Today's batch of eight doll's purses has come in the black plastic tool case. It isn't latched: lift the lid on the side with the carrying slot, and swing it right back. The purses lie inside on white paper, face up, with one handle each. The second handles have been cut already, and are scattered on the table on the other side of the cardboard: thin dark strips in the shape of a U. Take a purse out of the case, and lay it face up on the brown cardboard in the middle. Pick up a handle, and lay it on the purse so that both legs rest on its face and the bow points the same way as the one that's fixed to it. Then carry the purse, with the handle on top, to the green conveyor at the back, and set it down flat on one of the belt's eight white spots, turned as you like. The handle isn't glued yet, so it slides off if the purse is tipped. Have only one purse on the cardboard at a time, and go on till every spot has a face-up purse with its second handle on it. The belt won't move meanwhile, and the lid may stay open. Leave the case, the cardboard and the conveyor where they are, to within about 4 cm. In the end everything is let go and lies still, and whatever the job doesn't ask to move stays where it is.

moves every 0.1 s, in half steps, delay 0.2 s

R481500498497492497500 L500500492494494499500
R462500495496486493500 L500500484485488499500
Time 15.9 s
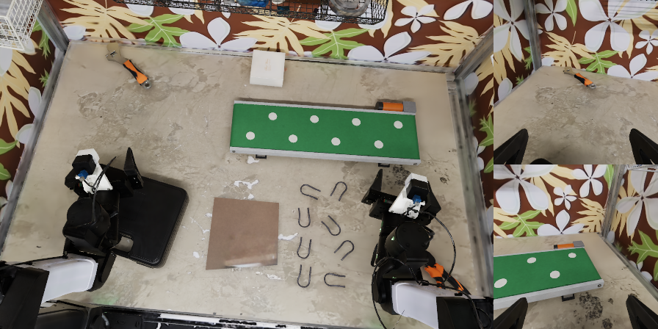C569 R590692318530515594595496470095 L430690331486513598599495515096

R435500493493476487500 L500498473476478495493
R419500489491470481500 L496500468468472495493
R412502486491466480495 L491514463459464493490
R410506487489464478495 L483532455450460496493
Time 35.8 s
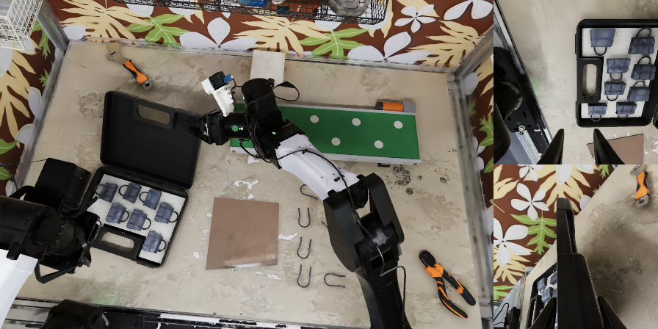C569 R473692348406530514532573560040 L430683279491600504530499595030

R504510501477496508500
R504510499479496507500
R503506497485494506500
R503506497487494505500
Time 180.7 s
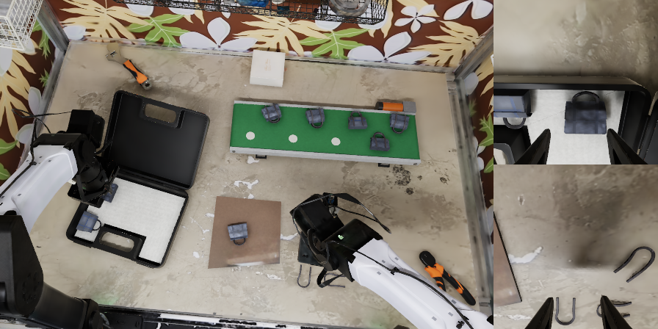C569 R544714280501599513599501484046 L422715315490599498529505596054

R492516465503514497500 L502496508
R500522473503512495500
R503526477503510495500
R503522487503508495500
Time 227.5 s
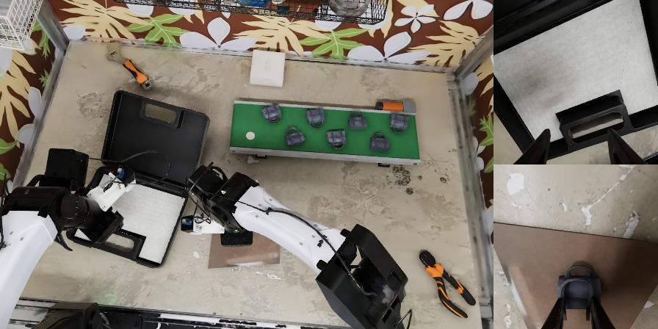C569 R501717293501600497497503600026 L432705297511598515578501437055

R499498502
hold
hold
R496492501
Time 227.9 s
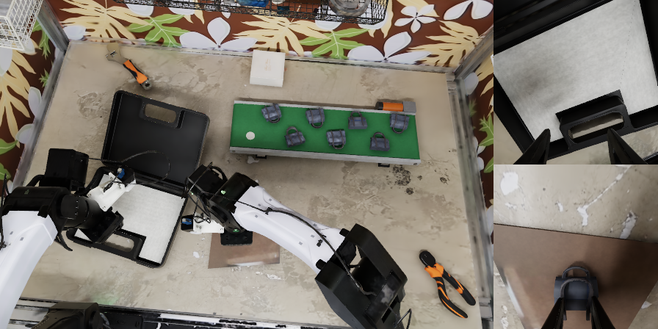C569 R501717294501600498497502600026 L432705297511598515578501437055

R496486501
R494492499500498502490
R497502497
R499504494
R499504494
R501504494
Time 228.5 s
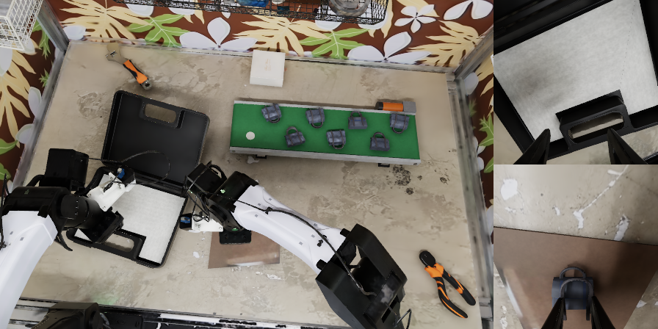C569 R500717294500600499497501600026 L432705297511598515578501437055

R501504494
R501504496
R501504496
R501504496
R501504496
R501502496
R501502498
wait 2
R501500498498498500514
hold
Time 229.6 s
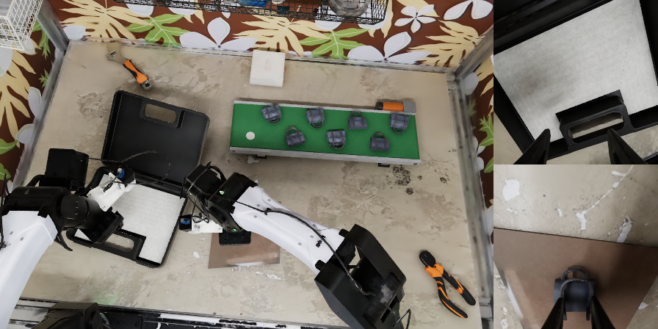C569 R500717294501600499496501600026 L432705297511598515578501437055

R500500500500498500537
R500498500500500500527
R500498500499500506514
R502498500499500513500
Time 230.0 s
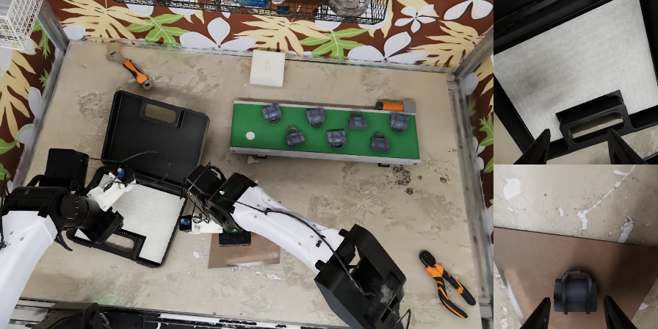C569 R500717294501600499496501600058 L432705297511598515578501437055

R502496500498500525500
R497484505501500539500
R490466517505502554500
R486462520505502563500
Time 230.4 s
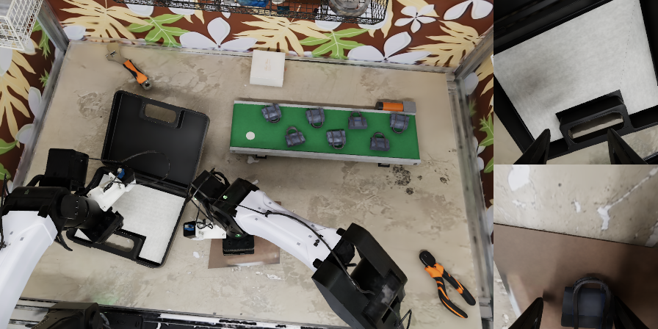C569 R502722291498600494495506600066 L432705297511598515578501437055

R477470522507500556500
R470474522507498548500
R468480522509498539500
R474486519508498535500
